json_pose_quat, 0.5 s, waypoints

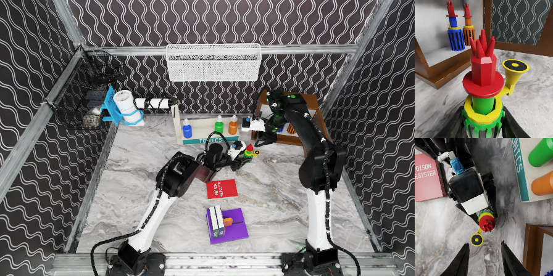R 443 -155 158, 4 39 -92, 100 -9 0, 39. L 448 -128 39, 32 -94 -13, -95 -32 -1, 44. Camera -122 51 888, 62 1 -78, 0 -100 -1
{"right": {"position": [0.443, -0.155, 0.158], "rotation": [0.135, -0.725, -0.659, -0.148], "gripper": 0.039}, "left": {"position": [0.448, -0.128, 0.039], "rotation": [0.382, 0.611, -0.439, 0.537], "gripper": 0.044}}

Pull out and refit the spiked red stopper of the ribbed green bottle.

{"right": {"position": [0.446, -0.140, 0.126], "rotation": [0.121, -0.743, -0.643, -0.139], "gripper": 0.038}, "left": {"position": [0.446, -0.128, 0.024], "rotation": [0.382, 0.627, -0.439, 0.518], "gripper": 0.033}}
